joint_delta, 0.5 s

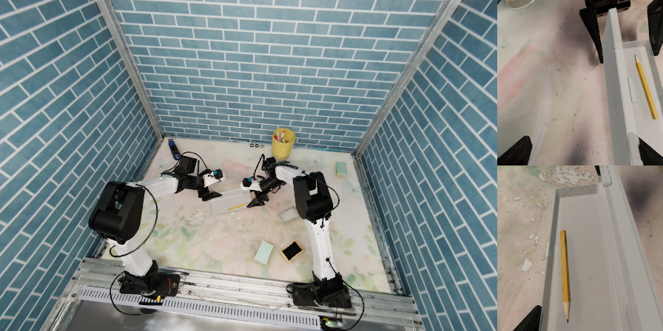R joints 20 135 98 -52 -52 -83, 362 -23 28, -28 74 -61, 95 29 -8, 71. L joints -13 102 59 -10 35 52, 386 113 83, 34 -67 -66, -94 -29 -19, 82. Camera -122 -42 861, 64 2 -77, 5 -100 2

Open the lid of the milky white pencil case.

R502517508484498495498 L504504508491498505499
